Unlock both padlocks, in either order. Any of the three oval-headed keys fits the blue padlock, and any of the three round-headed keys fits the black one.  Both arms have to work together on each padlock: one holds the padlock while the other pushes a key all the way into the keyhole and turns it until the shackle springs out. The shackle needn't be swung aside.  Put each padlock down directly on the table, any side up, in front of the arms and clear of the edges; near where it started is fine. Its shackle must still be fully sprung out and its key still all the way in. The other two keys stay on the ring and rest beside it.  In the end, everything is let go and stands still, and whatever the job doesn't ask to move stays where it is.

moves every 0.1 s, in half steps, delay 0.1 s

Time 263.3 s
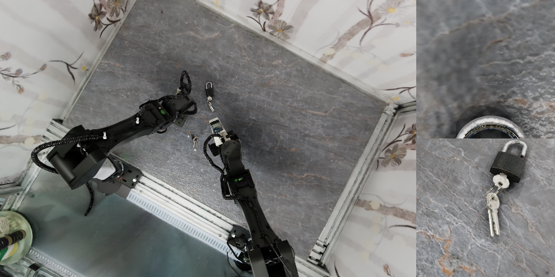C587 R502711274471561574589488545007 L466728289511596524590500456037

R481490490491460475500 L500440491491502480490
R484492488493464479500 L502412492491504471490
R484492488493466479500 L512388498497504465490
R483490489492468481500 L521380497498506462490
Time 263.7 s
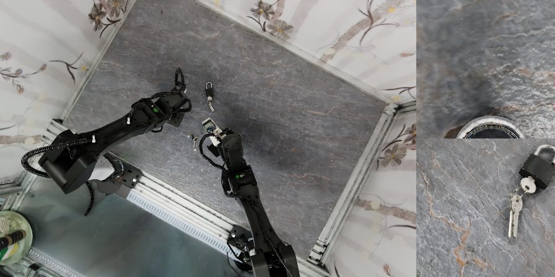C587 R500710272466567566578481560008 L463721287519596518590490458037

R482486492494468481500 L523380497498506462490
R485490492495476487500 L524404503500506470490
R485496490493474488506 L526400502502506470490
R484498488492474486506 L526394497501506468490
